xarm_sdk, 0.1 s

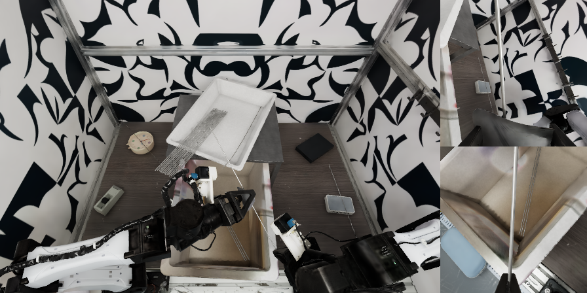R 33 -108 283, 39 49 -78, 63 -76 -16, 2. L 149 -20 366, 57 -80 -16, -29 -38 88, 61. Camera -106 48 903, 61 -1 -79, 0 -100 1
right.set_servo_cartesian([33.3, -108.1, 282.8, -168.6, -37.1, 32.7])
right.set_gripper_position(22)
left.set_servo_cartesian([148.9, -20.4, 366.3, 100.4, -26.9, 30.8])
left.set_gripper_position(569)

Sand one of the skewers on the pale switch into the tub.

right.set_servo_cartesian([33.3, -108.0, 282.7, -168.5, -37.1, 32.6])
right.set_gripper_position(0)
left.set_servo_cartesian([142.8, -29.5, 351.4, 102.2, -26.4, 29.9])
left.set_gripper_position(532)
